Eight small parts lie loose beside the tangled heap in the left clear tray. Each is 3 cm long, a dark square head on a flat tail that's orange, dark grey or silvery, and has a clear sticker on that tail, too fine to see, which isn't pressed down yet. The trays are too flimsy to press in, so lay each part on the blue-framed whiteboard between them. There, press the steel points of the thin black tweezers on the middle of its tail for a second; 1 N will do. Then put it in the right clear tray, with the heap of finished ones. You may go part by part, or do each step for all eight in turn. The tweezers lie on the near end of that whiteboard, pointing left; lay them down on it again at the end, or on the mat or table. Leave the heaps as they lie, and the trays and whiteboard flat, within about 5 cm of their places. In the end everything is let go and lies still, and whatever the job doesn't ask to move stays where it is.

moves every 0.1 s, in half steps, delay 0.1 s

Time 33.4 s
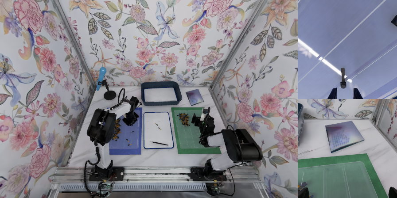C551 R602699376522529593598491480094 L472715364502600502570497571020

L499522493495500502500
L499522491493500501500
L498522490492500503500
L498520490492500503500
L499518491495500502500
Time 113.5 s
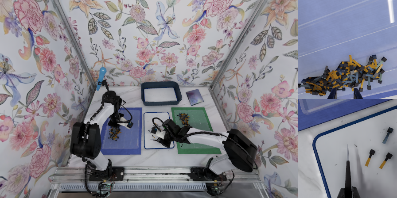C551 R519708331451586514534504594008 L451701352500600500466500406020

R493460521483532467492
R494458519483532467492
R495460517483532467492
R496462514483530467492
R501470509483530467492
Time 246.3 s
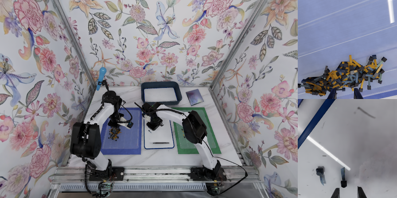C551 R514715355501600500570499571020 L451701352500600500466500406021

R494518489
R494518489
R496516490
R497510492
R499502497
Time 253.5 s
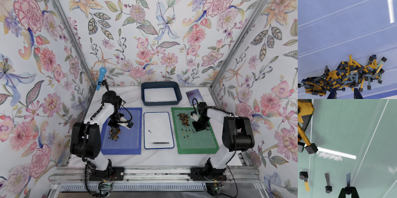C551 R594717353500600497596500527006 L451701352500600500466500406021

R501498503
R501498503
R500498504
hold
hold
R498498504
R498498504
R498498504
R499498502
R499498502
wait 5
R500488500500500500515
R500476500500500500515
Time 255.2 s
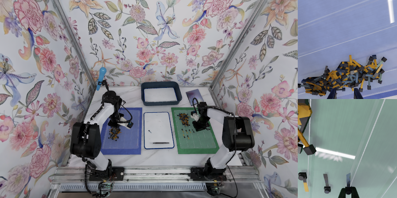C551 R594717354501600498596500527010 L451701352500600500466500406021

R501464498500500500510
R500454496
R490454492500494500500
R482456490500490500500
R463460489500484500500
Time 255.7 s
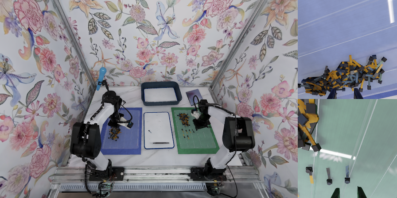C551 R594711355501600499596500527020 L451701352500600500466500406021

R444464488500482500500
R425468488500482500500
R416470489502484501500
R430476490502490501500
R430482492502494501500
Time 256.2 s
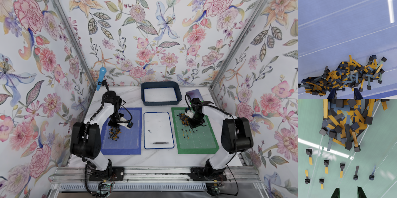C551 R579707355501600499592499540020 L451701352500600500466500406021

R425486493500496500500
R414490492499494502500
R436498493
R439504490496498500500
R433504489496498500500
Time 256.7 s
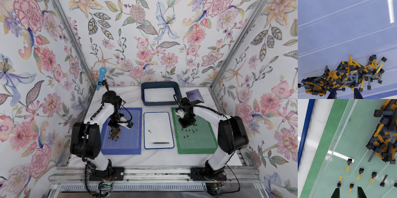C551 R566706354501600500589499545020 L451701352500600500466500406021

R417500491497496501500
R432500491
R435502490496496498500
R430502490496496498500
R417502491496494498500
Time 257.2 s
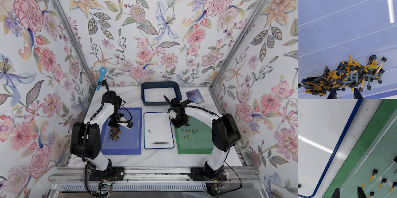C551 R552706355501600500587499549020 L451701352500600500466500406021

R436502488496494500500
R438502487496496498500
R436502488496496498500
R420504490496494498500
R434504488496494498500
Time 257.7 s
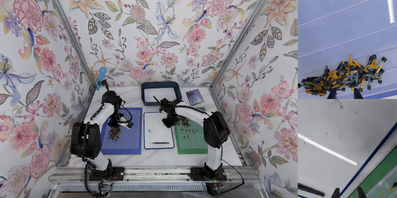C551 R536705355501600501584499554020 L451701352500600500466500406021

R438504487494494498500
R436504486494496498500
R422504489496494498500
R440506484494494498500
R440510482494492498500
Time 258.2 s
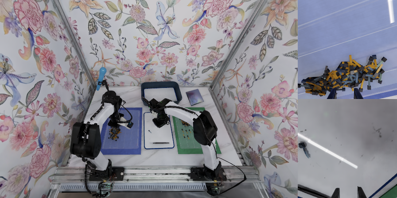C551 R520706355500600502581499558020 L451701352500600500466500406021

R439512485494492498500
R443512487494492498500
R442520484495490496500
R448522480493488495500
R464518483493490495500
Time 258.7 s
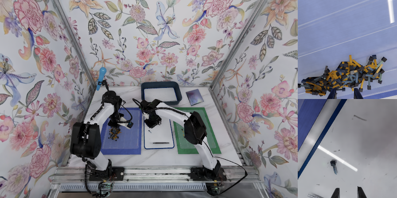C551 R508707355501600502578498563020 L451701352500600500466500406021

R478522486493488495500
R486522486495486496500
R490528487494488498500
R493534486496490498500
R494530489496492498500
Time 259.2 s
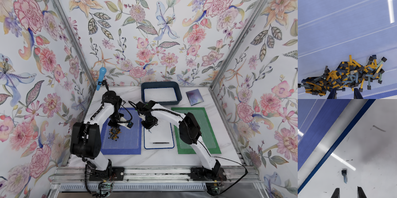C551 R505710354502600501575498566020 L451701352500600500466500406021

R496534488496494498500
R499534487494494498500
R499538487494494498500
R499534487494494498500
R499534487494494498500
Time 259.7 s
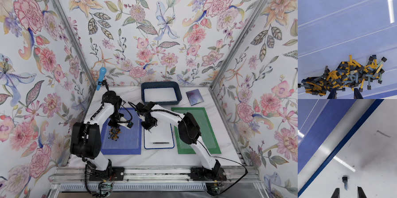C551 R504713355501600501575498566020 L451701352500600500466500406021

R502536486494496498500
R502534486495496496500
R502530486495496496500
R499524487494496498500
R500520485494496498500
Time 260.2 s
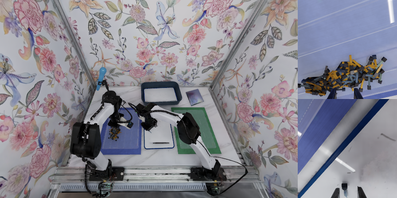C551 R504715355501600501575498567020 L451701352500600500466500406021

R500520485494496498500
R502520486494496498500
R502518486497496497500
R502512490
R500504494
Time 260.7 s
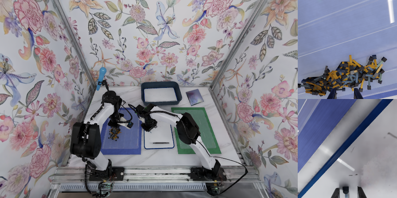C551 R505718353503600500574498568020 L451701352500600500466500406021

hold
hold
hold
hold
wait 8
R500498500499500502486
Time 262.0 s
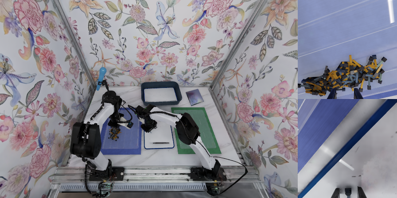C551 R505718353503600500573498568020 L451701352500600500466500406021

R500498500499500502486
R500496500500500500493
hold
hold
hold
R501498503500500500506
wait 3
R497486501
R497474501
R497460503
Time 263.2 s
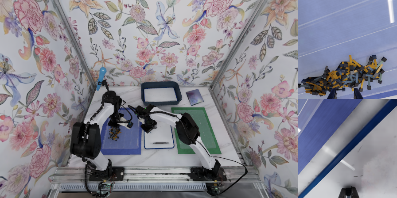C551 R504717352503600499573499568006 L451701352500600500466500406021

R496450505
R507452505501506503500
R518458503502512501500
R539462499502516501500
R556460500501520503500
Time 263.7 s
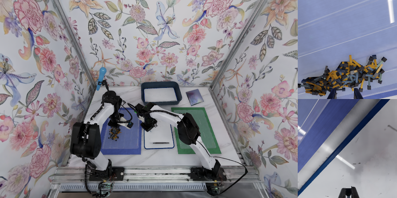C551 R505712352503600499574499567006 L451701352500600500466500406021

R576466499501522503500
R584472502503522503500
R568482502505518504500
R566488504507516505500
R566492504506514507500
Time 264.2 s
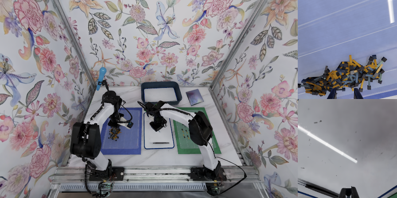C551 R522708349505600496581498559006 L451701352500600500466500406021

R577494502507514505500
R583490504507516505500
R580490505507514505500
R580492505507512505500
R581496503507510505500
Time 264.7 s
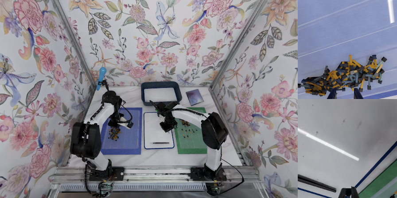C551 R540707347504600496587499550006 L451701352500600500466500406021

R584496502505510504500
R582496500506510502500
R582496500506510502500
R583498498506508502500
R585498499506508502500
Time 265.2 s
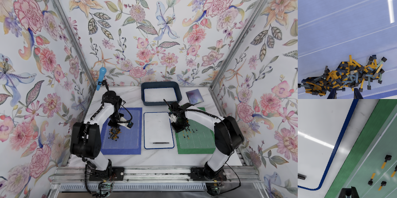C551 R558706346502600496591499542006 L451701352500600500466500406021

R587502499506508502500
R586506497504508500500
R571506497504506500500
R563514500504508500500
R556518502504508502500
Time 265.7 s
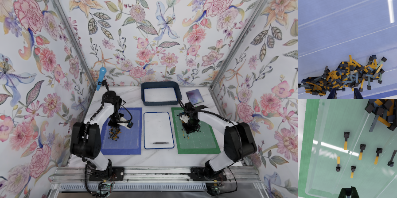C551 R574707344501600497594500535006 L451701352500600500466500406021

R542518502504508502500
R531520504504508500500
R520522504504510500500
R515518506504508500500
R510520506504508500500
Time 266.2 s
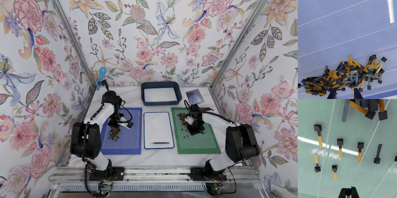C551 R581711343501600496596500529006 L451701352500600500466500406021

R505522509504506500500
R504524506
R505524504
R505524504
R505528504
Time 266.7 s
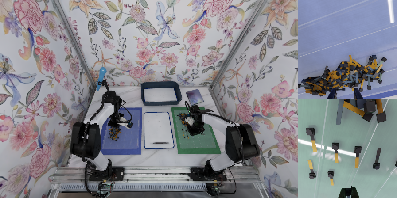C551 R581714343501600499596500529006 L451701352500600500466500406021

R505530504
R506524502
R506518502
R506512502
R504512502
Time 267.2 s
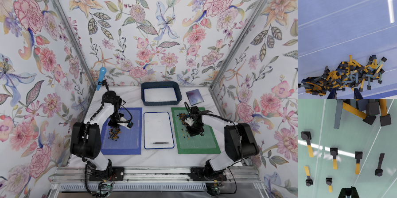C551 R581716344501600499596500529006 L451701352500600500466500406021

R504512500
R504512500
R505510498
R504508500
hold
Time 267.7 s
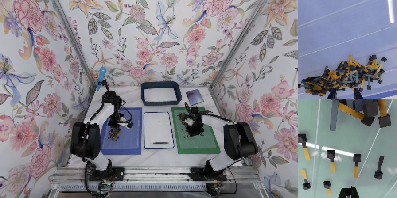C551 R581717344501600498596499527006 L451701352500600500466500406021

hold
hold
hold
hold
R501484498500498500515
R501468498500498500515
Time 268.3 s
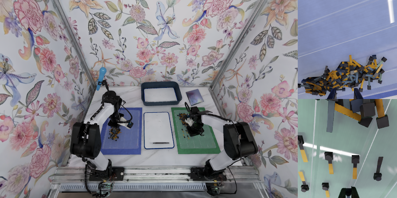C551 R581717344501600498596499527011 L451701352500600500466500406021

R500450500500498500510
R498432504
R518422503506500502500
R539422495
R554424484
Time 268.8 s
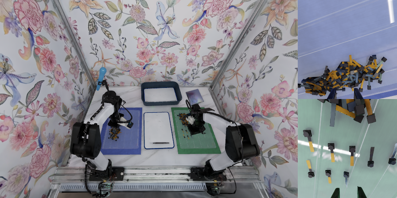C551 R584709344501600499597499524020 L451701352500600500466500406021

R558426481500494500500
R534444486502490501500
R515462491502488501500
R500476496502490501500
R497480501502492501500
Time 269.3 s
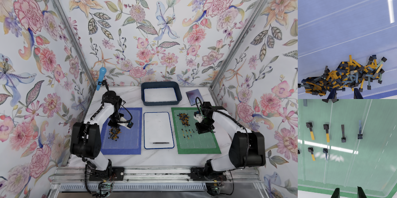C551 R592702341501600497597500524020 L451701352500600500466500406021

R496480505504494502500
R495480507506494502500
R495482507506494502500
R497488503
R497492501
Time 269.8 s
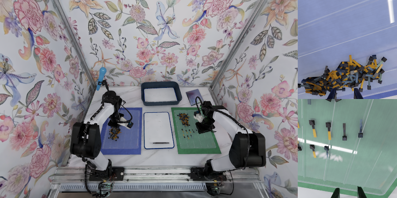C551 R592700342501600499596499526020 L451701352500600500466500406021

hold
hold
hold
hold
hold
